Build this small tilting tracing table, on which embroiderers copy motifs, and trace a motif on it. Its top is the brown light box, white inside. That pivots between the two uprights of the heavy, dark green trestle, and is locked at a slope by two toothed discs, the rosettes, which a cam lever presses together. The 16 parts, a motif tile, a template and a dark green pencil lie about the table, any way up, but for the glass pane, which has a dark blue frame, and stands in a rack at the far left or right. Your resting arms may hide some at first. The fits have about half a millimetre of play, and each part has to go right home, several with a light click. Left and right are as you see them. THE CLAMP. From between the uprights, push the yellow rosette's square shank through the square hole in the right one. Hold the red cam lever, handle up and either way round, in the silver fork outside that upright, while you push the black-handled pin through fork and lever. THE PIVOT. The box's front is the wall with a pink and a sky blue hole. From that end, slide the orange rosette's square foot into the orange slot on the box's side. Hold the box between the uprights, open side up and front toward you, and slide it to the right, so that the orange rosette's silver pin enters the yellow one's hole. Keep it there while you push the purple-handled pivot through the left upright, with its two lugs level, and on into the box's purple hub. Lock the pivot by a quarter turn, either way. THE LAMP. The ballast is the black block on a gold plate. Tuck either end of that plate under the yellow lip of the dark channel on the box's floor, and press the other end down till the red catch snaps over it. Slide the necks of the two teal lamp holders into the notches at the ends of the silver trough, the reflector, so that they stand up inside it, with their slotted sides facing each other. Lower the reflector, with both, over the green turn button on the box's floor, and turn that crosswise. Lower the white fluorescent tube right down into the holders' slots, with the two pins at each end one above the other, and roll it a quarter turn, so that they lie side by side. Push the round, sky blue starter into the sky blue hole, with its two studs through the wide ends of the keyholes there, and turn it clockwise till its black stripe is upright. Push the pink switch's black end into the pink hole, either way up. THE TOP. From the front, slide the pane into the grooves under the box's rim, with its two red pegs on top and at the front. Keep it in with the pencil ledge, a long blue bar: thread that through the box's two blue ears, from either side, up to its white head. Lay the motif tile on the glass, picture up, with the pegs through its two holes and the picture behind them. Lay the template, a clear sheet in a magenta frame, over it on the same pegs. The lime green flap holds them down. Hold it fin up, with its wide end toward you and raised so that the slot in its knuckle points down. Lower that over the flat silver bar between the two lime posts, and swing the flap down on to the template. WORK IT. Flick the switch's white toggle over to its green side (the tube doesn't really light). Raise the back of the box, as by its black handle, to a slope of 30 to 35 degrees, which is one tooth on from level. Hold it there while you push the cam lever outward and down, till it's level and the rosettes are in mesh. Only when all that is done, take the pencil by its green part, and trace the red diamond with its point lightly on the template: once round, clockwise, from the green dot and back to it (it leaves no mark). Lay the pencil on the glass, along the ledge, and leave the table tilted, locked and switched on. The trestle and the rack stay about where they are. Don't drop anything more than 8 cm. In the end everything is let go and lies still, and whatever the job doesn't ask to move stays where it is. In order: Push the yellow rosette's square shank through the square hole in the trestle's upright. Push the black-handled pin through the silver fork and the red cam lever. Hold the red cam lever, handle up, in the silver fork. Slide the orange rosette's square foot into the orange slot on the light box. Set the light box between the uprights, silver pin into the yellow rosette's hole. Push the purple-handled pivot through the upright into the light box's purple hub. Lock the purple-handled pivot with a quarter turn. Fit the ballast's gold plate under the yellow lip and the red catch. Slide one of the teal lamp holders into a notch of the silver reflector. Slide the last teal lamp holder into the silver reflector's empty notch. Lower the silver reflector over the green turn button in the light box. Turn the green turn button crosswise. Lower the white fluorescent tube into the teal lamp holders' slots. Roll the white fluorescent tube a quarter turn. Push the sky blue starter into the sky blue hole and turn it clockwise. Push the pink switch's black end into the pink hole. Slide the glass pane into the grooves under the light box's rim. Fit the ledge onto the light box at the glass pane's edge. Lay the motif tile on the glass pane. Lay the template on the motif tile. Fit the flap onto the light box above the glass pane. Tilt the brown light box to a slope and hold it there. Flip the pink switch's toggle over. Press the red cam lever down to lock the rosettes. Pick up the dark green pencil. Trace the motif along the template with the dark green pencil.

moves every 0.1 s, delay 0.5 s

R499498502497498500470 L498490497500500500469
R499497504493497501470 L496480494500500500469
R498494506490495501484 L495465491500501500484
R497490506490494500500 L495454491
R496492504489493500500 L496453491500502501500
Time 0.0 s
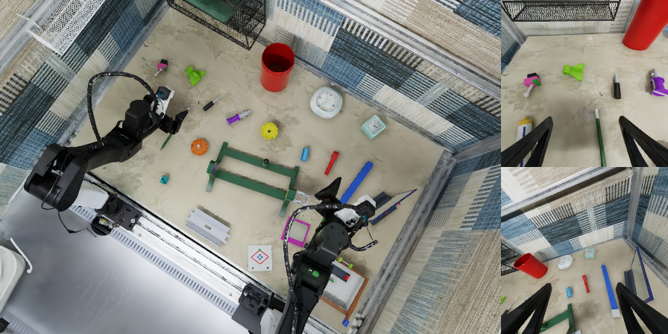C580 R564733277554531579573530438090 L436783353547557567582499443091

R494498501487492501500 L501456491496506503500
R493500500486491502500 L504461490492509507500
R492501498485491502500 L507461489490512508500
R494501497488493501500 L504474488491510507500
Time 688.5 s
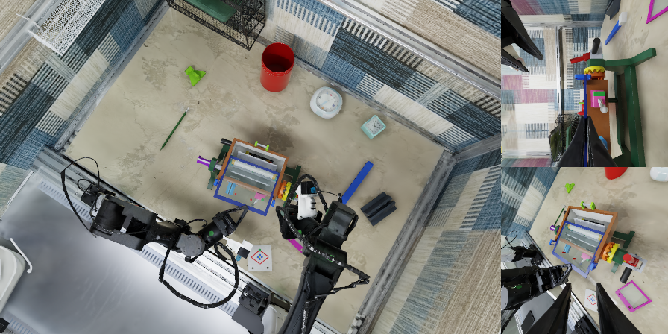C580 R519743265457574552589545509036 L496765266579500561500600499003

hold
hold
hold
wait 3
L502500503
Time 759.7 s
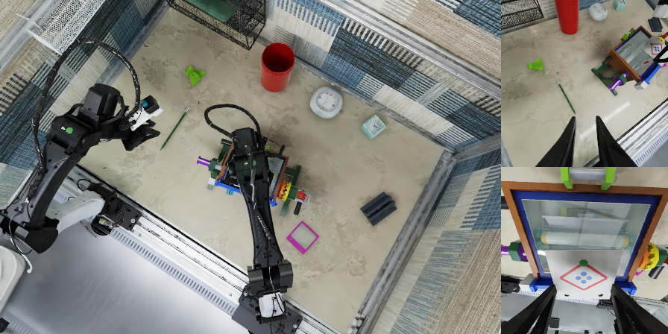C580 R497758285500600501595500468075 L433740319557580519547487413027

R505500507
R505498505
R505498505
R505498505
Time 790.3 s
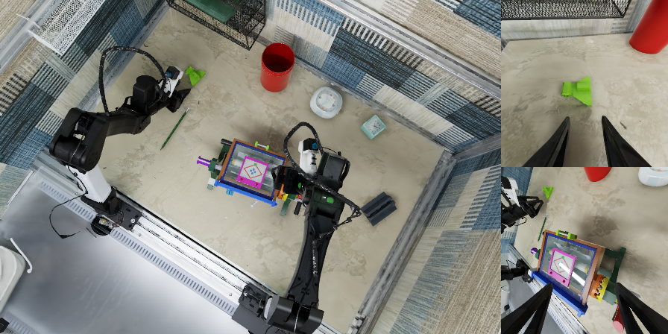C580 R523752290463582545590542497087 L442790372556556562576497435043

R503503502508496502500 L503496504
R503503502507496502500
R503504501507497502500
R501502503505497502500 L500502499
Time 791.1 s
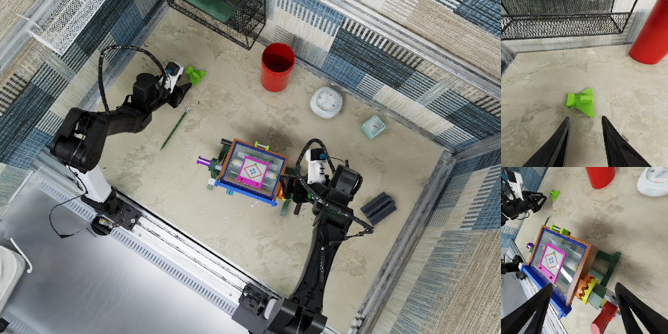C580 R529756288459575552590543508087 L443786376556551565577498436043

R498500504502499502500
R498501503
R499502503
R499503501
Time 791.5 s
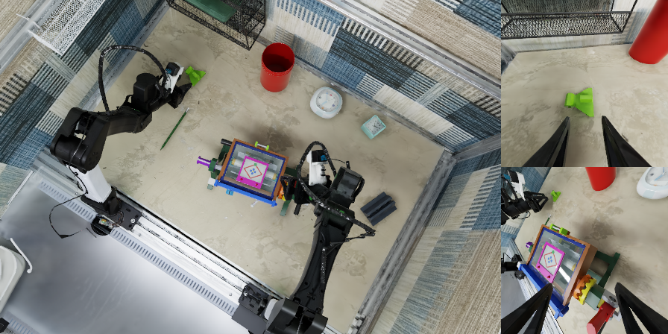C580 R530756288459574553590543510087 L443787375556551565577498436043

R500503500
R500503500
R500503499
R500503499
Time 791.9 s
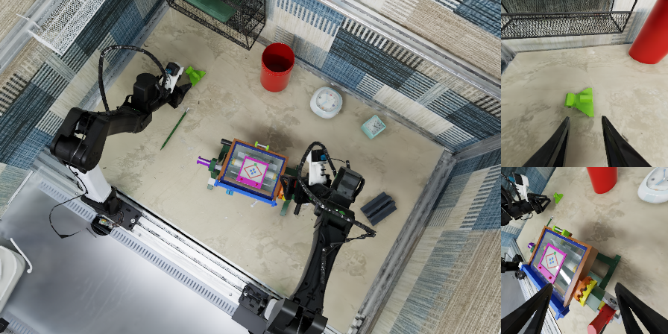C580 R529756288458572555589543512087 L443787375556551565577498436043

R500503500
R500502500
hold
hold
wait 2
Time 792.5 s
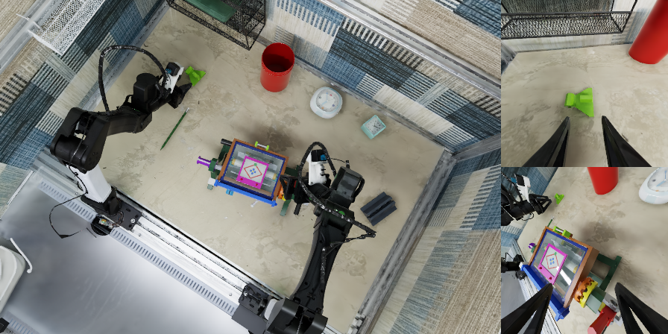C580 R529756289457572555589544512087 L443787375556551565577498436043

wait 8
L506504506501500500491
L512508512501500500491
L511507512501500500494
L511506513
L509503513
L510503515
L508503511
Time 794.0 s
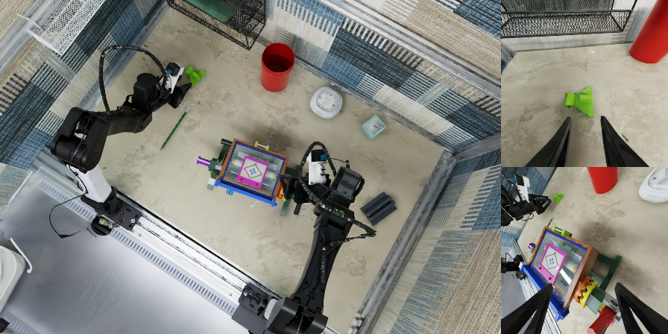C580 R529756289457572554589544512087 L444788376556552565577498436038

L506502509
L506501509
L506500510502500498500
L506501510502500498500
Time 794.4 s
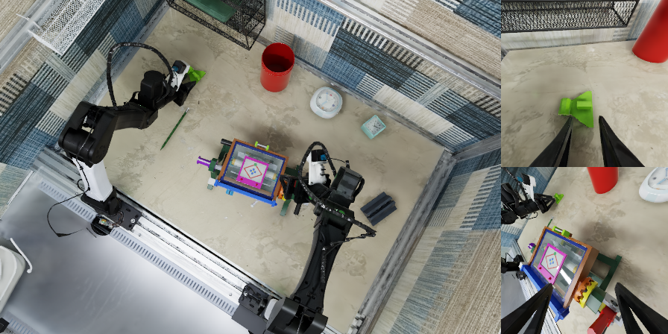C580 R529756289457572554589544512087 L447791379556552564576498435035

L506502510
L506502509
L505500507
L504498505
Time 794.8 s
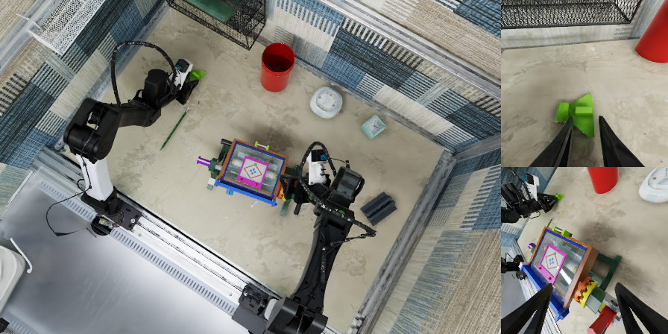C580 R529756289457572554589544512087 L449793381556553564576498435035

L503497505503500498500
L502497505
L502497504
L501497504
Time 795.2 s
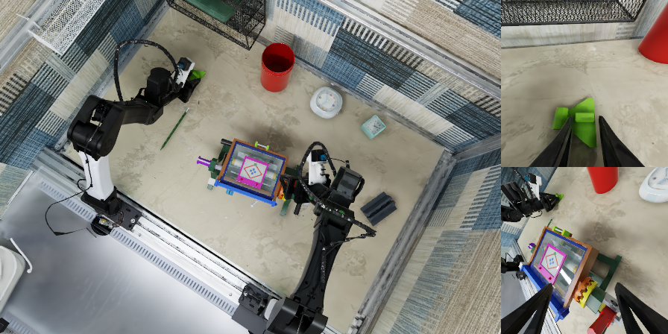C580 R529756289457572554589544512087 L450795383556553564576498435035

L501497504
L501498503
hold
hold
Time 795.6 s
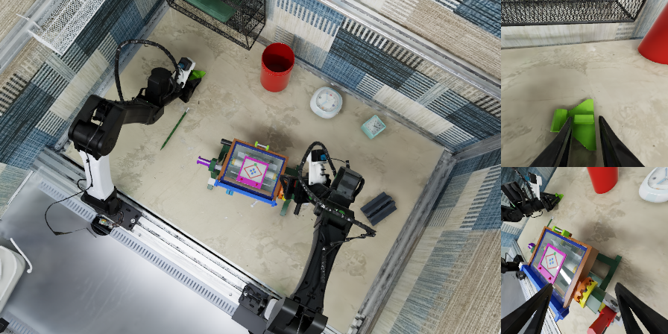C580 R529756289457572554589544512087 L451795383556552564576498435035

hold
hold
hold
hold
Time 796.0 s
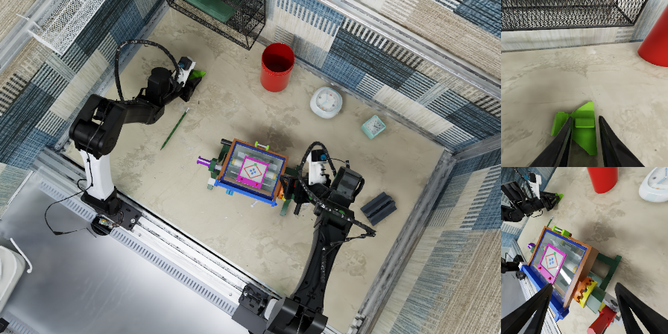C580 R529756288457572554589544512087 L451794384556550565576498435035

hold
L499501500499500501465
L499501499499500501465
L500501499499500501478
L500501499499500501478
L499501499499500501478
hold
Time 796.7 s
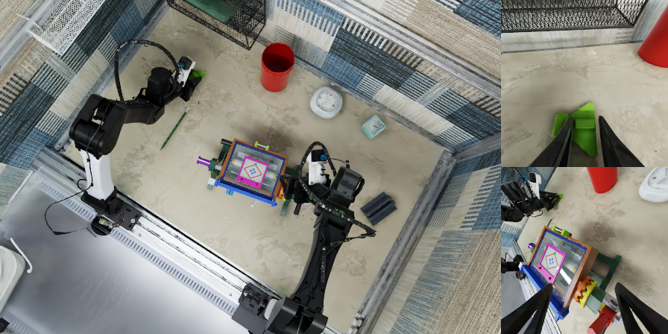C580 R529756288457572554589544511087 L451794384557550566576498435023

hold
hold
hold
hold
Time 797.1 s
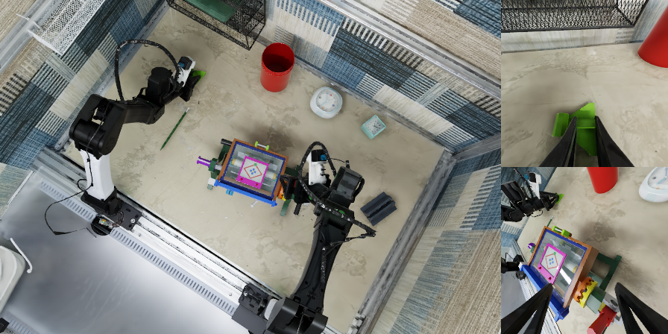C580 R529756288457572554589544511087 L451794384556550566576498435023

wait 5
L500491498
L501480498
L513475492497505499490
L527470488496510498490
L533468488497511496490
L538469483495514495490
L538472478494515495490
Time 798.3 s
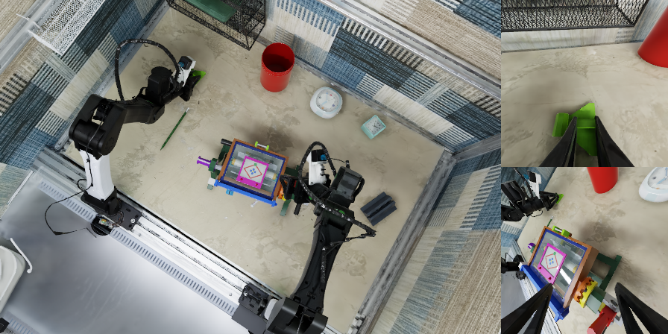C580 R529756288457572554589544511087 L451794384556552565576498435023

L538474478493515495490
L538473474493516495490
L538472472492517494490
L535471471492516494490
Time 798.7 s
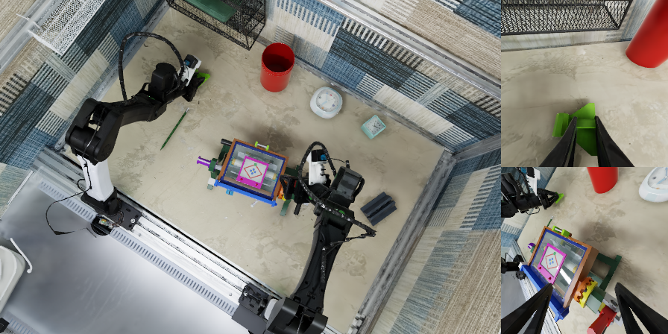C580 R529756288457572554589544511087 L457790380559557557572495431023

L535469470492516493490
L535467468492516493490
L534466468492516493490
L533464467492516493490
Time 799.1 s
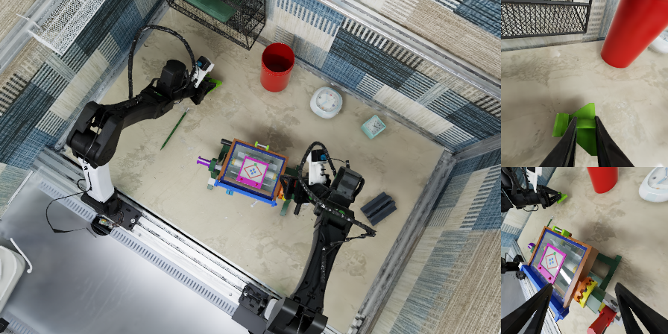C580 R529756288457572554589544511087 L469786372567562540560485422023

L531463466491516492490
L529463465491516492490
L531458459489518492490
L534453453488520491490
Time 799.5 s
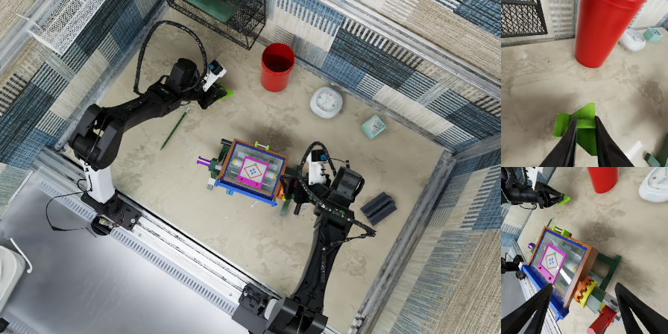C580 R529756288457572554589544511087 L477782364572564525550477416023

L535448447486522490490
L532448442485523490490
L527450440483523491490
L523451440482523492490
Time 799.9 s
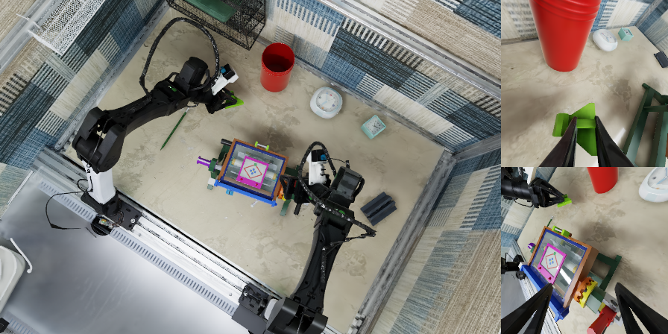C580 R529756288457572554589544512088 L486776354576564508536467413023

L519452440481524492490
L516456440480524492490
L511469445481522494490
L506482453482519496490
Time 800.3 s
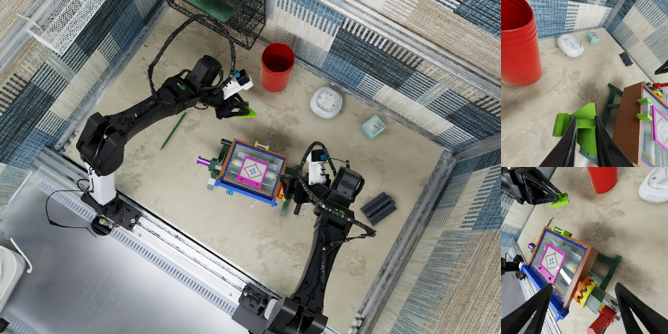C580 R529756289457572554589544512088 L499761337580558482514453413023

L504488463485515496490
L503490472488512496490
L503496480491510495490
L504502486493508495490
